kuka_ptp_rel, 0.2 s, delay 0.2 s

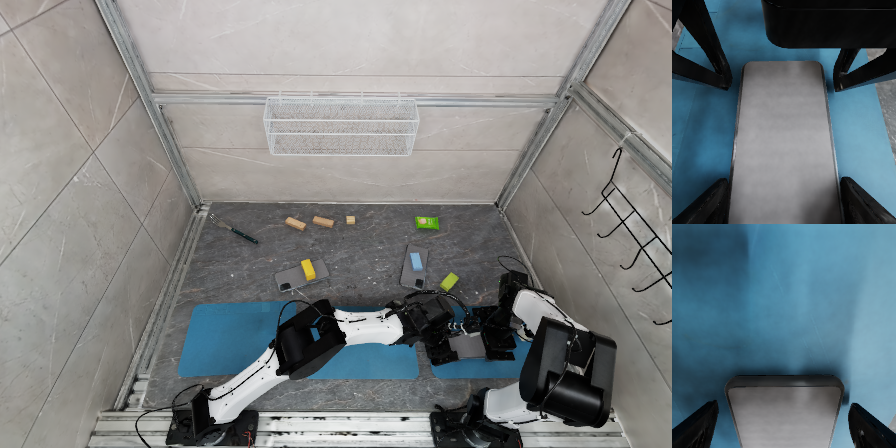R joints -21 83 42 -49 -1 67, 205 -384 23, 0 1 -100, -100 -3 0, 92. L joints -68 142 107 -11 14 15, 199 -294 16, 2 -71 -70, -100 -3 0, 77. Camera -133 31 891, 66 -1 -75, 1 -100 1

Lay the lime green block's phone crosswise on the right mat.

R: PTP_REL {A1 -0.07, A2 0.23, A3 0.15, A4 -0.27, A5 -0.07, A6 -0.07}
R: GRIP(56.2)
L: PTP_REL {A1 0.00, A2 0.00, A3 0.00, A4 0.00, A5 0.01, A6 0.06}
L: GRIP(56.4)
